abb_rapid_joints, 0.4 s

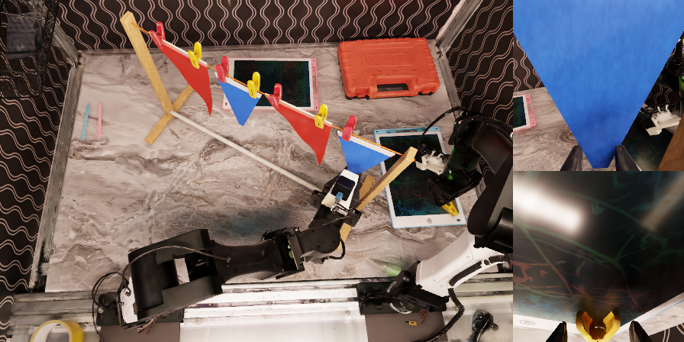R joints -24 106 67 -63 15 -50, 230 -458 30, -30 -16 -94, 45 -89 1, 46. L joints -76 115 61 54 -43 -6, 239 -175 194, 84 -54 0, -54 -84 9, 27. Camera -7 29 866, 37 -1 -93, -4 -100 -1
T_ROB_R: MoveAbsJ [-24.3,106.2,67.2,-62.5,15.1,-49.9], vmax, fine, tool0;
T_ROB_R: g_MoveTo 46.4;
T_ROB_L: MoveAbsJ [-76.3,115.0,61.2,54.0,-43.2,-5.7], vmax, fine, tool0;
T_ROB_L: g_MoveTo 26.5;

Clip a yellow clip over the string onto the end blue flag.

T_ROB_R: MoveAbsJ [-24.4,107.5,67.1,-61.5,14.9,-49.9], vmax, fine, tool0;
T_ROB_R: g_MoveTo 46.6;
T_ROB_L: g_MoveTo 20.4;
